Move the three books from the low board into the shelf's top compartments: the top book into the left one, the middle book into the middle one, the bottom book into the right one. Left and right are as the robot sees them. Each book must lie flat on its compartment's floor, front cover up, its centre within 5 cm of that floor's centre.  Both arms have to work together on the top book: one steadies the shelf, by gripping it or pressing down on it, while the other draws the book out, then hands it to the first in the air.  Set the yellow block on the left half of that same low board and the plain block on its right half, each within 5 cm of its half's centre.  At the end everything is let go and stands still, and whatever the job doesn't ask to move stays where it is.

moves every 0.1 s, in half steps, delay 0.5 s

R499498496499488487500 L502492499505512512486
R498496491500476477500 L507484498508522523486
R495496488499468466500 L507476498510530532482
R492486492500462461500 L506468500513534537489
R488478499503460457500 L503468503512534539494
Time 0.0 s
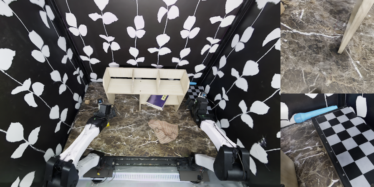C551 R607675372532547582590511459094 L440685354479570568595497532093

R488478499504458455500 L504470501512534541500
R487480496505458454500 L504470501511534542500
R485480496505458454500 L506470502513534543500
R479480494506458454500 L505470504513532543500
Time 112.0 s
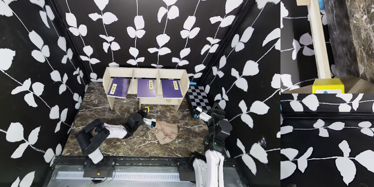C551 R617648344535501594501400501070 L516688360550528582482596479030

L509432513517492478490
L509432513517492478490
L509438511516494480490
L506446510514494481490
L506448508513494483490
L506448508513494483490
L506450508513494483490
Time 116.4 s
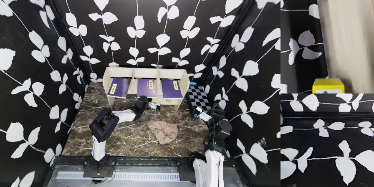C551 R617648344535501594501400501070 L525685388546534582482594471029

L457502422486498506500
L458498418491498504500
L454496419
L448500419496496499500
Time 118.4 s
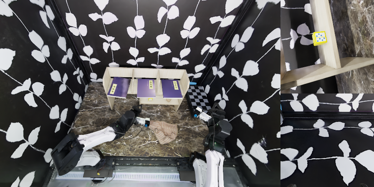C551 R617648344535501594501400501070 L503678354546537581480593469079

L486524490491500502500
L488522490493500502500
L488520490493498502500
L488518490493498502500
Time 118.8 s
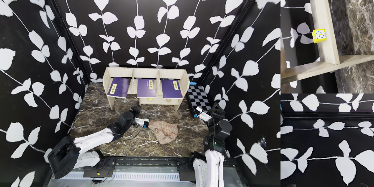C551 R617648344535501594501400501070 L501677352547536581480593469079

L488518492494498500500
L490518493494498500500
L490516493
L490516491
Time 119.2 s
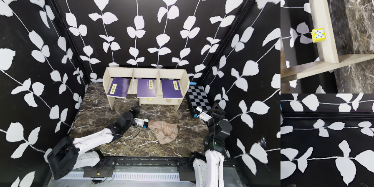C551 R617648344535501594501400501070 L501677352546537580480593469079

L490516493
L490516491
L490516493
L490516491
L490516493
L490516493
L490516493
L490516491
L490516491
L490516493
L490516493
L490516493
L490516491
L490516493
L490516493
L490516493
L490516491
L490516491
L491514493
L493512494
L493512494
L493512494
L491512495
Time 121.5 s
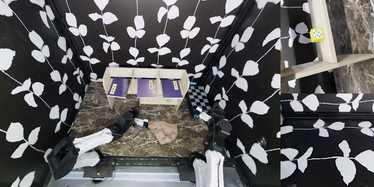C551 R617648344535501594501400501070 L500678352546538580480592468079

L491512495
L493510494
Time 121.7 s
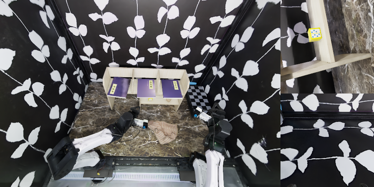C551 R617648344535501594501400501070 L500679351546539580480592467079

done
